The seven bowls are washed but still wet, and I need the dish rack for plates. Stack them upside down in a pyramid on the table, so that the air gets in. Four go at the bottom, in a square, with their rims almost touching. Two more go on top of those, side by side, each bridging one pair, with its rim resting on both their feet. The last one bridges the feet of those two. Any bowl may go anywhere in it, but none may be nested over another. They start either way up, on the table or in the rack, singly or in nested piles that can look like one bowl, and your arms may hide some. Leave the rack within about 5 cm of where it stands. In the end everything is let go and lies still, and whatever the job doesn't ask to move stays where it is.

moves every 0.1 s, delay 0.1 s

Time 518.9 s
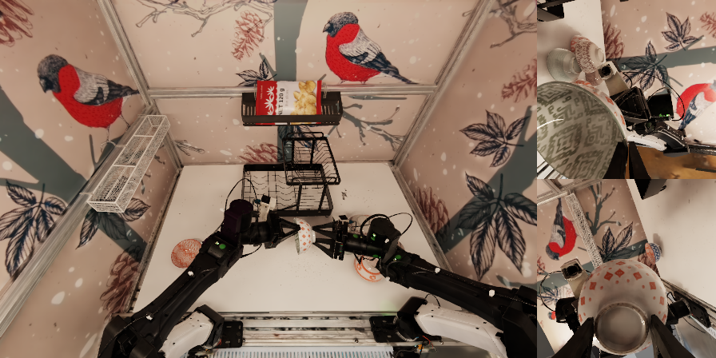C549 R534662337405513528502593465046 L519647334593525526527404497003

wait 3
L501500499500501499524
L501500499500501499524
L500501499500501500517
R499498499 L499507499497500502500
R499498499 L499508499497499502500
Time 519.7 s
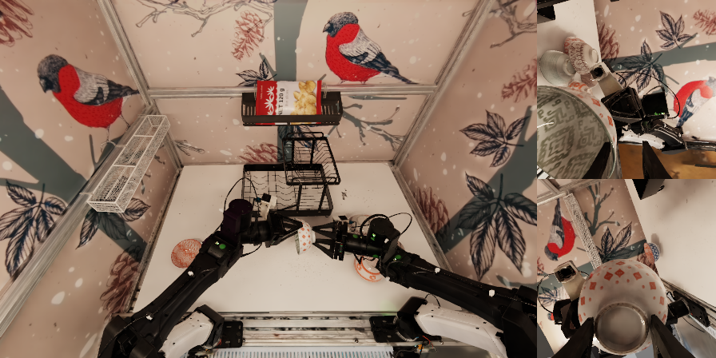C549 R534662337405514528503593464046 L520645334594522525524403494026

R500498500 L499508499497499502500
R510498500501500492490 L489506498497499502500
R520499501502499484490 L479505497497499502500
R533499500503499478490 L466506495497499509512
R542503499503499476490 L457509494498500516512
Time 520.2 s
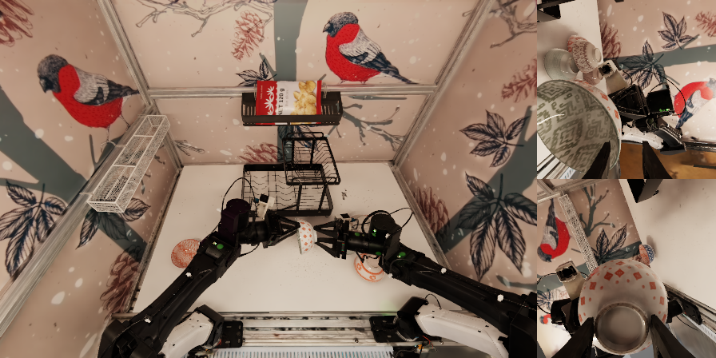C549 R538659339407521529511594467046 L515645335593524526526404496031

R534513493499498479490 L467510492498501516507
R534521489496496477490 L467519490497503519500
R536521487495495476490 L464530489495503522500
R532514489497495480490 L468528491495502519500
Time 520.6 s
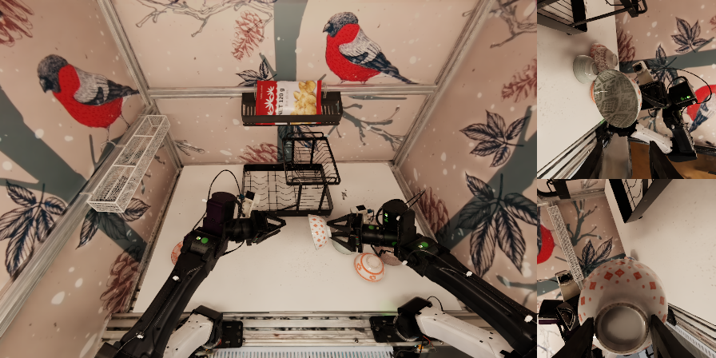C549 R548659340412537531528591469046 L505645335589537528539408496037

R534512490498496480490 L467530492495502520500
R536516487497495478490 L465533490494502522500
R532515488496496481490 L468528493495501520500
R535513488497496480490 L465530494496501522500
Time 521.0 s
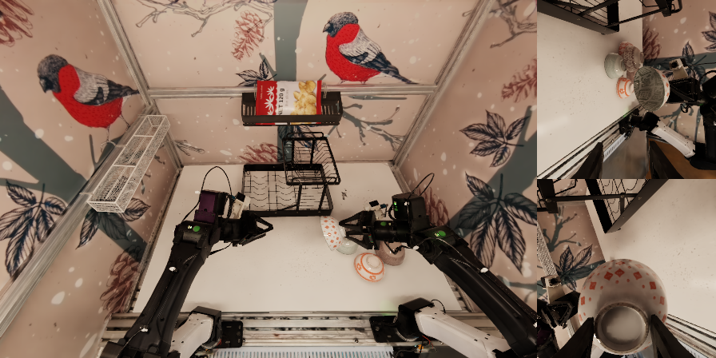C549 R560658341422554532547584471046 L494652335579555527557418500037

R538513488496496478490 L463532493496501524500
R534512489496497480490 L467528495496501521500
R536512489496497479490 L464529495496501522500
R539513486496496477490 L461530495496501524500
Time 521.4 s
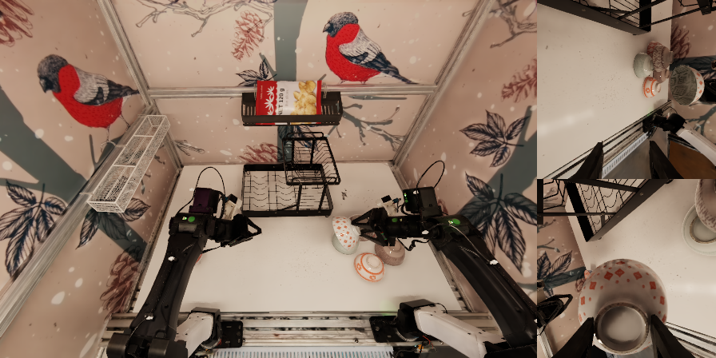C549 R570658341433567531562574474046 L486659335568569525571429502037

R535512488496497480490 L465526495496500521500
R537511488496497479490 L463527495495500522500
R539512487495497478490 L460528495495500524500
R535511488495498481490 L465524495495500521500
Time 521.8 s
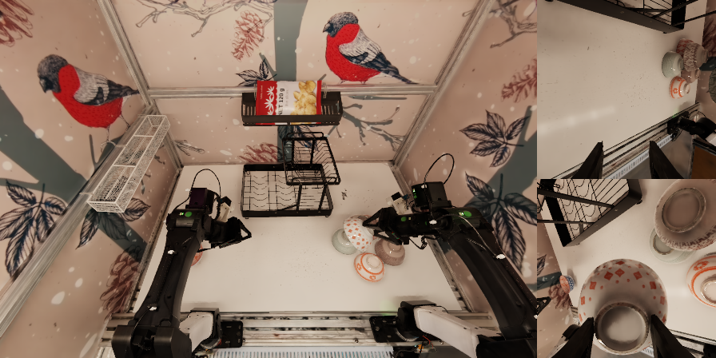C549 R581659342447578532575561476046 L476666336553581524583444504037

R537510488496498479490 L462525495495500522500
R540510487495498478490 L459527495495500524500
R535508488495499481490 L463524495495499521500
R536514489495499480490 L461527494494499522500
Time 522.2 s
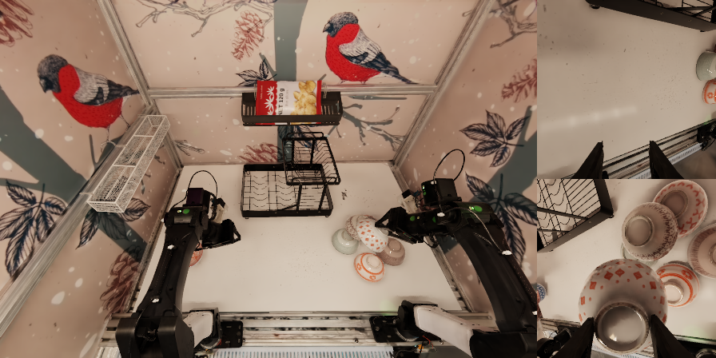C549 R592659343463586534586546477046 L466671337537590524592461505037

R536520488495498478490 L458530494494499524500
R531520488495499481490 L463529493493499521500
R525531487495499480490 L460530494493499523500
R519542487495500478490 L457530495494499524500
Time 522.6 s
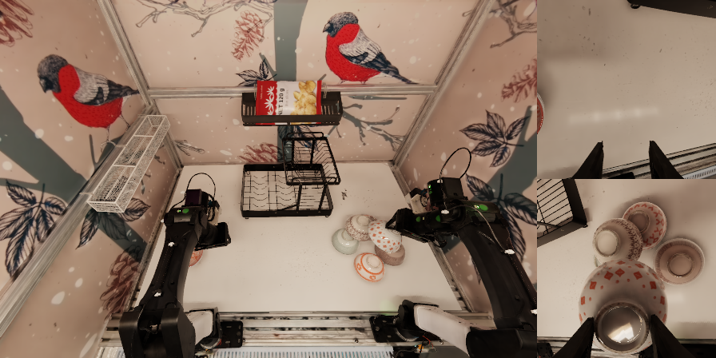C549 R600662343478591535593530479046 L458677337520595522597478506037

R515538488496500481490 L461527494494499521500
R512534492498501480490 L461527494494499521500
R512529497500503481490 L463524495494499521500
R510531496500503481490 L463524494494499520500
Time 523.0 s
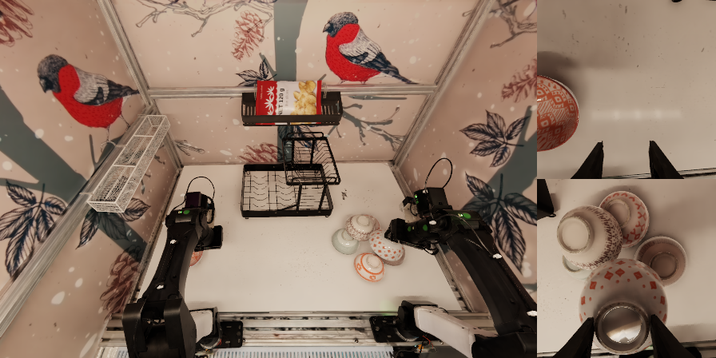C549 R601672341491594532597516482046 L450683338505598521600494507037

R510524495499504485490 L470519493494499516500
R512514496500506489490 L473517493495499515500
R512507496500506492490 L476515492495499514500
R510506494499505494490 L478516491494498513500
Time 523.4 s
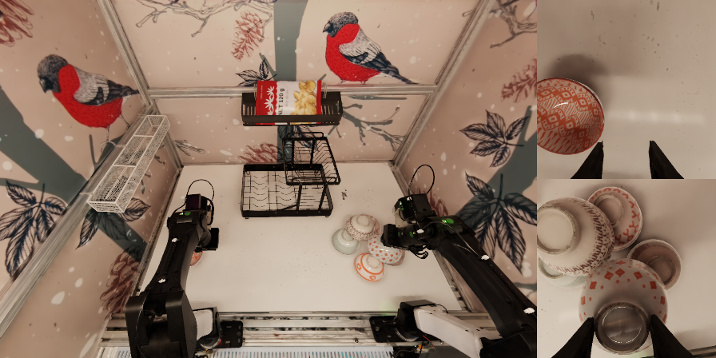C549 R601677342502594534598505482046 L442687339490597520599508508037

R509507491498504496490 L480514491494498512500
R508508490497504496490 L481513491494498511500
R507508489497503496490 L483512490494499510500
R506507491497503497490 L483513489494499509500
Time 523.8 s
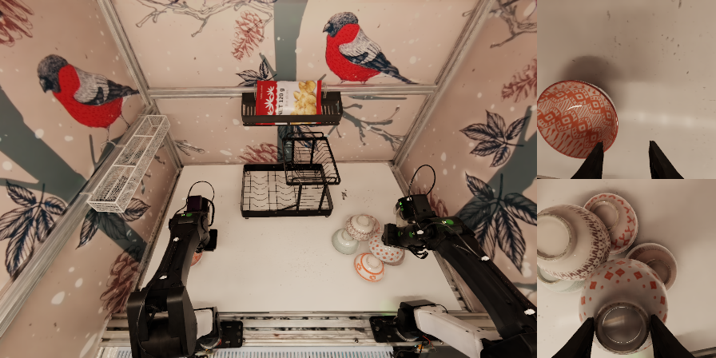C549 R602678341504594535598503480046 L439689339482596520598516509037

R504504493497502498490 L484513489494499509500
R502502495 L486511489494499508500
R501502496 L488509489494499506500
R500501497 L490508488494499505500
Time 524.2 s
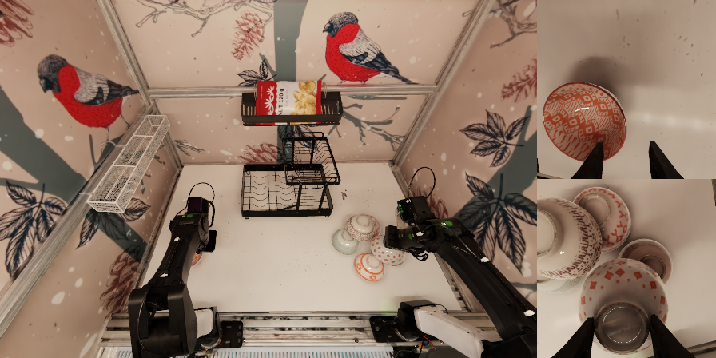C549 R603678340507594534598501479046 L437690340479596519598520509037

L492508488494499504500
L492508487493499504500
L493508487493499504500
L494507488494499503500
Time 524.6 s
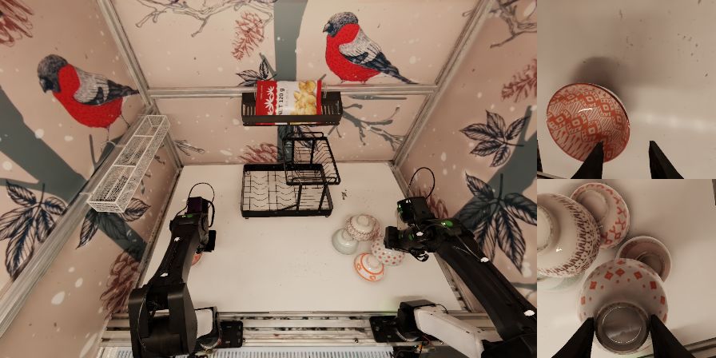C549 R603679340507594532598500479046 L436691339476595518597522509037

L496505490495499502500
L498502494497499501500
L499501497
hold
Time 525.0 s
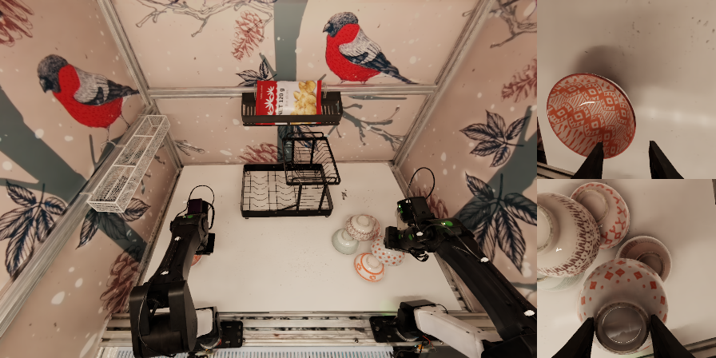C549 R603679340507594532598500479046 L435692337474596514597525508037

hold
hold
R499508501 L504508502500500503500
R499515501 L506514503500500505500
R499516501 L506514503500500505500
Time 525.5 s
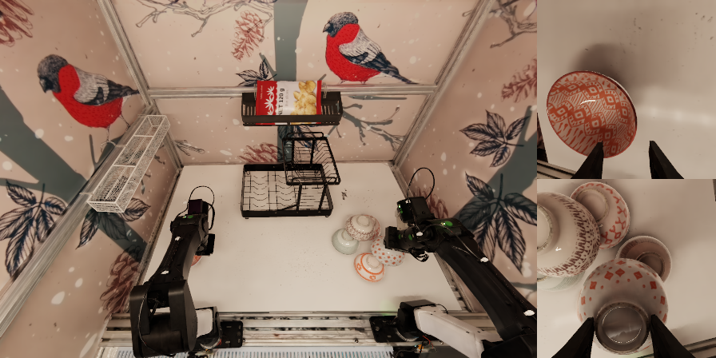C549 R603680339507595531598500479046 L435695336473595512596527507037

R499512503 L502512507502499504500
R499506506 L497509509504498503500
R499505506503500501490 L497509509504498502500
R499505505 L497509508503499501500
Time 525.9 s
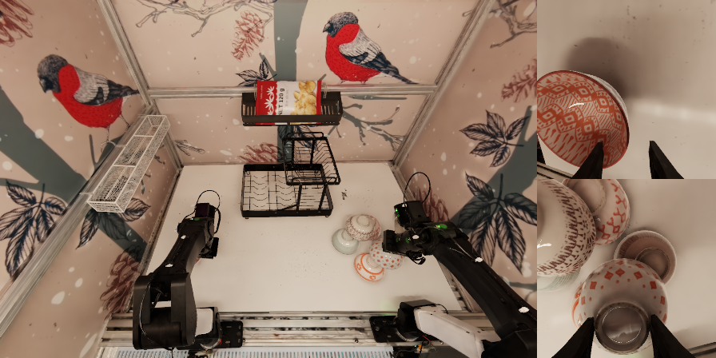C549 R603684339507595531598500479046 L435698336470595510595530506037

R500505503 L498506509504499500500
R500505502 L498506508503499500500
R500504501 L497506507503499500500
R499504500 L497507506
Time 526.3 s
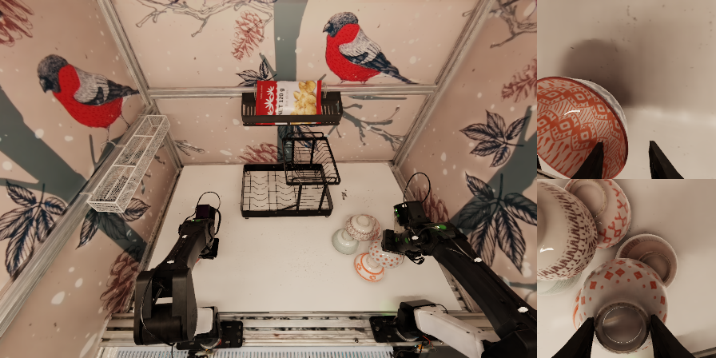C549 R603684340507594532598500479046 L435701337469595511595530507037

R499504500 L498505506
R500504500 L499503506
R500504500 L500500506
R499503499 L500500504
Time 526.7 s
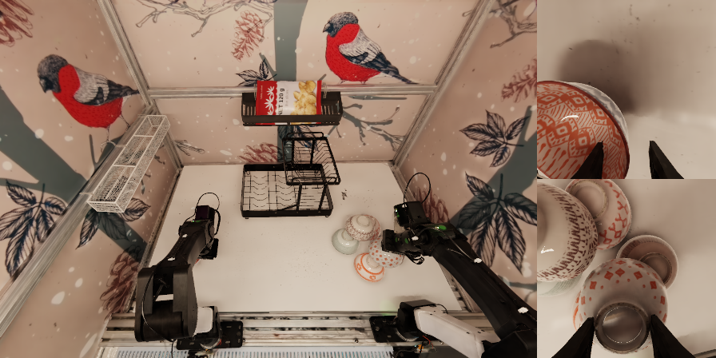C549 R603684340507594533598500479046 L434703337469594511595530508037

R499503499 L501500503
R499503498 L501500503
R499503498 L501500503
R499503498 L501500502
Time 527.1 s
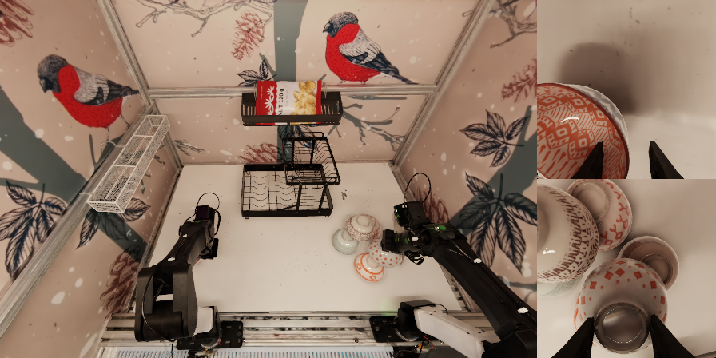C549 R603684340507594534598501479046 L434703338469594512595530508037

R500503498 L501500502
R500503498
R500503498
R500503498
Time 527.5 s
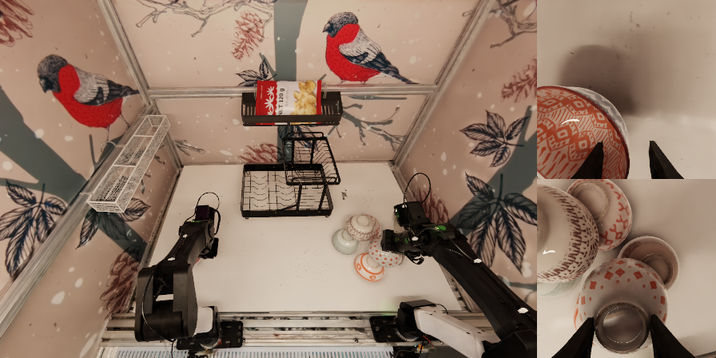C549 R603684340507594534598501479046 L434703338469594513595530509037

R500503498
R500503498
R500503498499500500524 L500500500500500500462
R500503498499500500524 L500500500500500500462
R500503498499500500521 L500500500500500500484
R500496502
